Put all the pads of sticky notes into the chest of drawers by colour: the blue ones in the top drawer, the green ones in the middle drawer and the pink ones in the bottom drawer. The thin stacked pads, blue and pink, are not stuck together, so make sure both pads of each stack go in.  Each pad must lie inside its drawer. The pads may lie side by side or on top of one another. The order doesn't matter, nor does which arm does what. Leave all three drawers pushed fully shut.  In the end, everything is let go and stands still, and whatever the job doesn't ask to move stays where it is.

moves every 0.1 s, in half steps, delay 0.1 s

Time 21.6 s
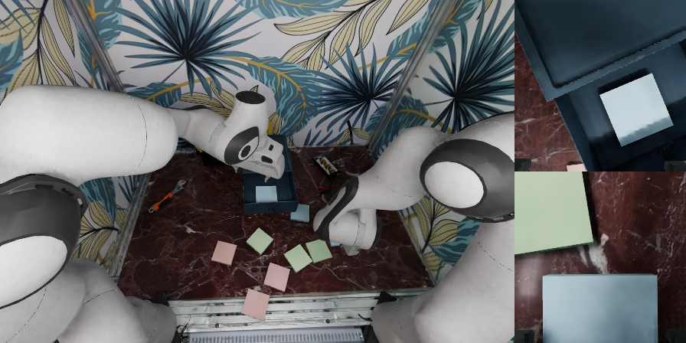C551 R583715343500600500487500599077e590563307 L496651365500600499591499458079e434550277

R500508500 L351566494507598497500
R500506500 L358590495507592497500
R500506500e492506506 L369620497506576499500
R501506502e492506506 L382640500507564501500
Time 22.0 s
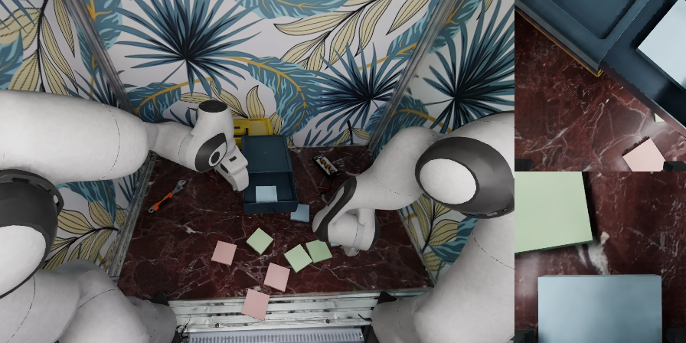C551 R584716343500600500487500599077e589564309 L475660366502600498563497422078e429549276

R499506503 L396646502505548502500
R496506502 L404644505504536505500
R496504502 L415618505503524503500
L422592506504516500500
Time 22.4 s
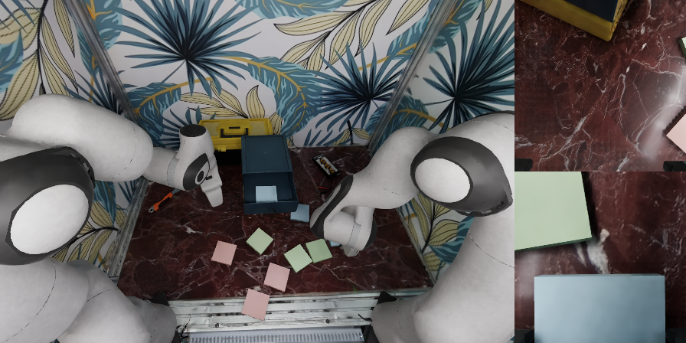C551 R584717343500600500487500599077e589566310 L459680367500600498545498411078e432551284

L439560505504512500500
L452536501504508500500
R501496502500500500492 L471518500505508498500
R500496500500500500492 L486508498505506498500
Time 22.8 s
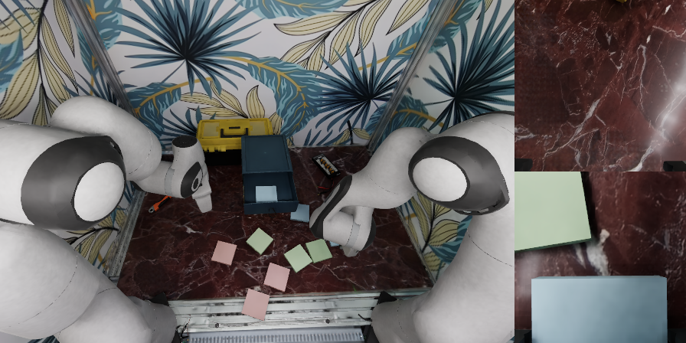C551 R583718343500600500487500599074e588566311 L450690368499600498542498409078e435554292

L491504495505506498500
L493502494505506498500
L493502494505506498500
R500488500 L493502494505506498500
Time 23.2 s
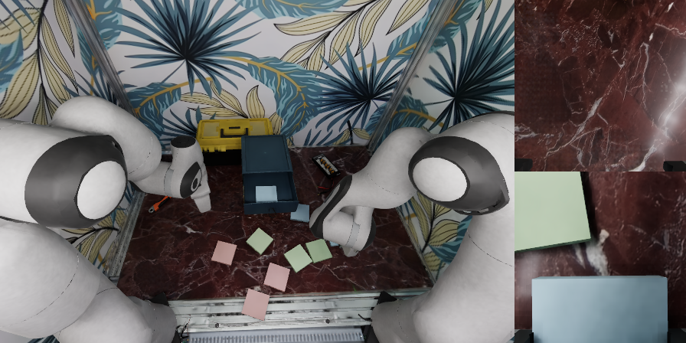C551 R583718343500600500487500599072e588566311 L450690368499600498542499409078e435554292

R500478500 L492504492504506498500
R497462499 L497502493
R494448496 L499500494
R489428494499500503500 L505496496
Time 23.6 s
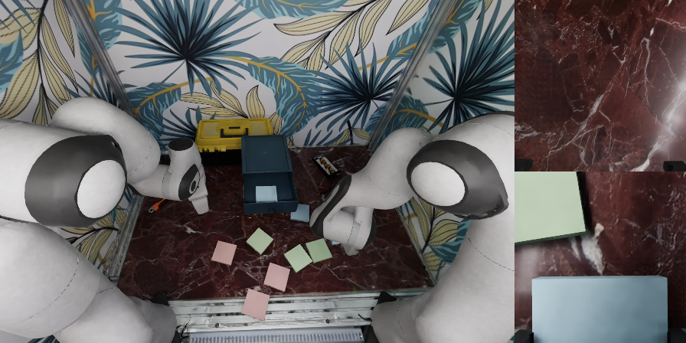C551 R584716344502600500486500599072e587565308 L448691368499600500540500408078e435554293

R486414489498498505500 L505496498
R479406483498496505500 L504494500
R477404477496496506500 L502496499
R473410475495496509500
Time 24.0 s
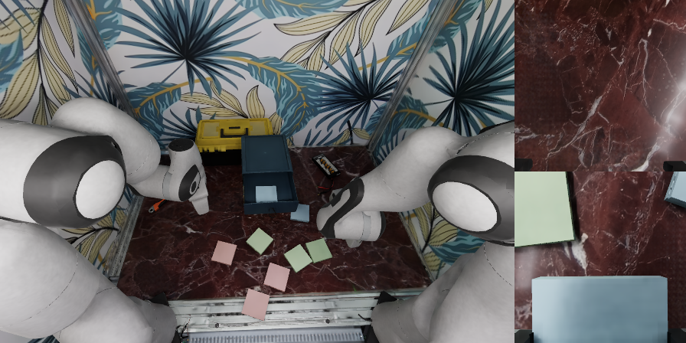C551 R583706348503600502483498598072e589558296 L449691368500600500539500408078e435554292

R472418471493498510500
R462402478493498510500
R452384486496496511500
R434354499496504511500
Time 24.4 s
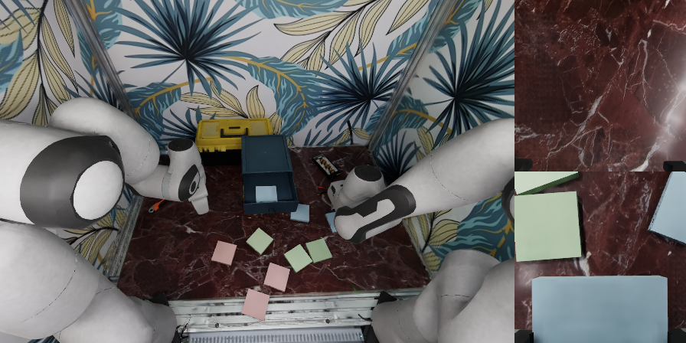C551 R579694348501600500478500598072e605552285 L449690368500600500539500408078e435554292

R422332511499514512500
R408326519500534509500
R402330522501550506500
R404362521501564502500e528502465
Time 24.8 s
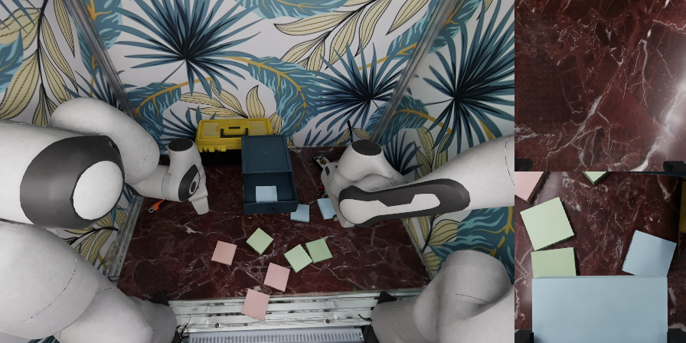C551 R565671350494600499485500599072e621551274 L449690368500600500539500408078e435554292

R406392520499572498500e493498490
R410426518497576497500
R409448516496578495500
R410468518495580494500
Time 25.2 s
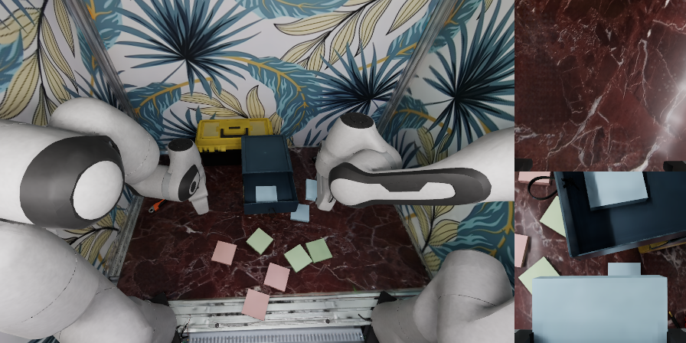C551 R550653354491600502519499598072e623551271 L449690368500600500539500408078e435554292

R411482522494582492500
R406492524493592490500
R399498529492600488500
R394506532492610488500
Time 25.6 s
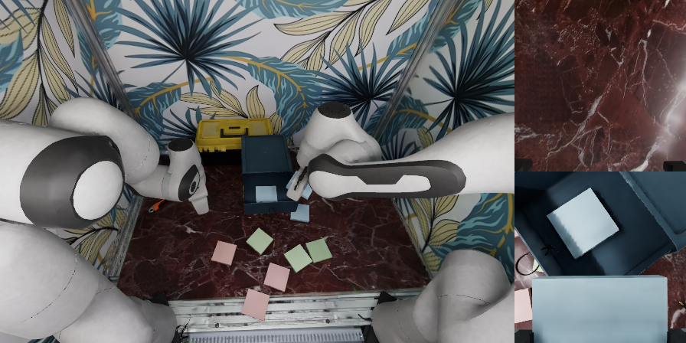C551 R537649356493600504557501582072e614550274 L449690368500600500539500408078e435554292

R390514533491616489500
R398528532491612491500
R407538532491604491500
R431558531492584492500
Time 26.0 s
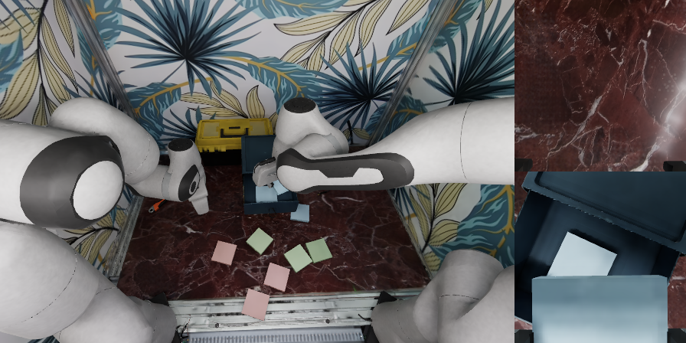C551 R522649359496600502591502540072e601551280 L449690368500600500539500408078e435554292

R448572530495566494500
R468584527495544494500
R480588524498526496500
R487588521501516497500
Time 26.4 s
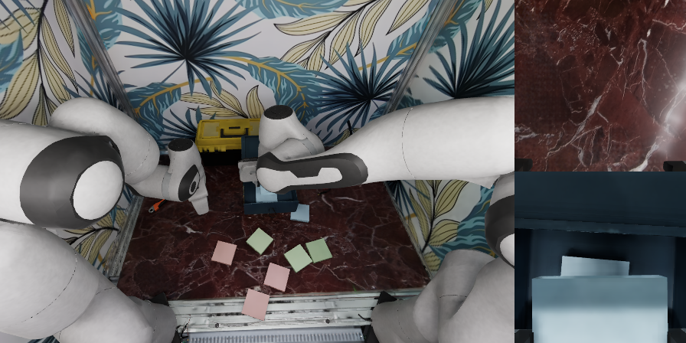C551 R514659362499600500599501512072e589555286 L449690367500600500539500408078e435554292

R494586520501512497500
R497570517501510497500
R498556516502508499500
R499534513
